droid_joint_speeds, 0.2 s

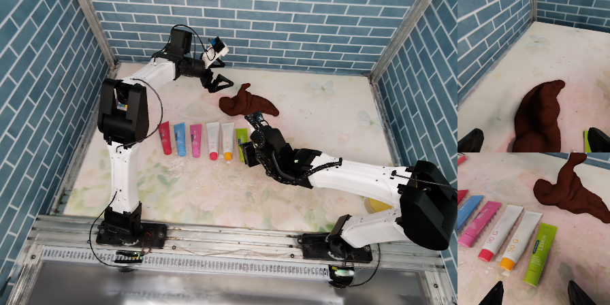R joints 55 77 43 -6 24 19, 268 -38 141, 72 35 -60, 43 -90 -1, 57. L joints -12 125 103 -20 49 34, 517 58 183, 31 -85 -43, -94 -35 1, 93. Camera -180 18 830, 51 2 -86, 6 -100 2

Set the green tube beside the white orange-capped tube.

[0.00, -0.01, -0.01, 0.01, -0.01, -0.01, 0.38, -0.01, 0.00, 0.00, 0.00, -0.01, 0.00, 0.00]
